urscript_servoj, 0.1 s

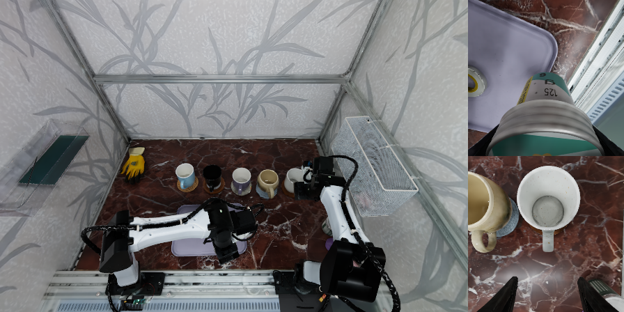R joints -10 76 59 -50 -4 -9, 300 -346 141, 40 0 -91, 0 -100 -1, 70. L joints -73 104 88 -74 0 -7, 95 -19 121, 0 0 -100, -92 -40 0, 80. Camera -117 -56 883, 64 0 -77, 0 -100 0
servoj([-0.1743, 1.3180, 1.0368, -0.8766, -0.0751, -0.1607]) # right
rq_move(65) # right
servoj([-1.2738, 1.8199, 1.5396, -1.2830, -0.0024, -0.1206]) # left
rq_move(36) # left

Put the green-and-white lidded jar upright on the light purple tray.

rq_move(64) # right
servoj([-1.1532, 1.7543, 1.4368, -1.2477, 0.0039, -0.1057]) # left
rq_move(53) # left
